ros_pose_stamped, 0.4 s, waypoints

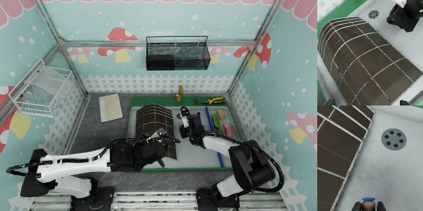R 364 -157 84, 66 26 -70, 37 -93 1, 18. L 180 13 243, 72 -29 -64, -57 -77 -29, 64. Camera -126 -7 878, 64 0 -77, 2 -100 2
right_pose: {position: {x: 0.3637, y: -0.1570, z: 0.0844}, orientation: {x: -0.906, y: -0.174, z: -0.379, w: 0.070}}
right_gripper: {position: 0.0176}
left_pose: {position: {x: 0.1805, y: 0.0135, z: 0.2434}, orientation: {x: -0.839, y: 0.338, z: -0.427, w: 0.002}}
left_gripper: {position: 0.0639}

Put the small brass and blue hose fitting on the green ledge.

right_pose: {position: {x: 0.4509, y: -0.1814, z: 0.1070}, orientation: {x: -0.909, y: -0.169, z: -0.377, w: 0.064}}
right_gripper: {position: 0.0104}
left_pose: {position: {x: 0.1659, y: 0.0148, z: 0.2286}, orientation: {x: -0.697, y: 0.484, z: -0.509, w: 0.143}}
left_gripper: {position: 0.0644}
